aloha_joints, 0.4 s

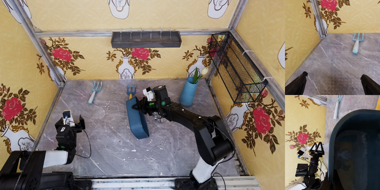R joints 26 97 61 3 -42 55, 357 -8 182, 27 87 -41, 8 -45 -89, 5. L joints -2 76 7 56 -19 5, 329 351 124, 93 30 -21, 27 -95 -16, 92. Camera -133 -52 875, 64 0 -77, -2 -100 -1
[-0.033, 1.335, 0.127, 0.978, -0.326, 0.085, 1.00, 0.459, 1.691, 1.062, 0.045, -0.725, 0.953, 0.05]

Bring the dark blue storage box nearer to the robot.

[-0.033, 1.335, 0.127, 0.978, -0.326, 0.085, 1.00, 0.662, 1.676, 1.236, -0.347, -0.431, 0.755, 0.00]
